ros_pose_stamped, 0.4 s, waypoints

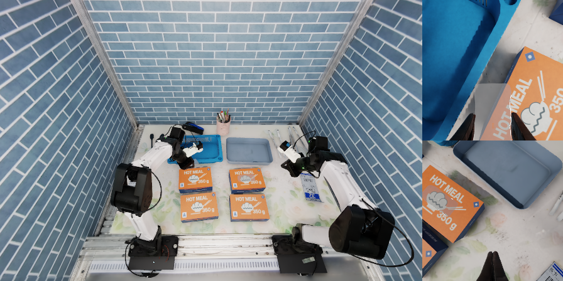R 301 -287 172, 44 36 -82, 64 -77 0, 0. L 362 166 110, 21 -37 -91, -86 -51 1, 38. Camera -131 69 876, 64 -1 -76, -1 -100 1
right_pose: {position: {x: 0.3014, y: -0.2874, z: 0.1719}, orientation: {x: -0.898, y: -0.323, z: -0.281, w: 0.102}}
right_gripper: {position: 0.0000}
left_pose: {position: {x: 0.3624, y: 0.1662, z: 0.1103}, orientation: {x: 0.848, y: -0.483, z: 0.187, w: 0.110}}
left_gripper: {position: 0.0379}

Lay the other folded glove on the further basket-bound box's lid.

right_pose: {position: {x: 0.3016, y: -0.2880, z: 0.1717}, orientation: {x: -0.896, y: -0.328, z: -0.281, w: 0.102}}
left_pose: {position: {x: 0.3104, y: 0.1451, z: 0.1083}, orientation: {x: 0.734, y: -0.630, z: 0.190, w: 0.165}}
left_gripper: {position: 0.0308}
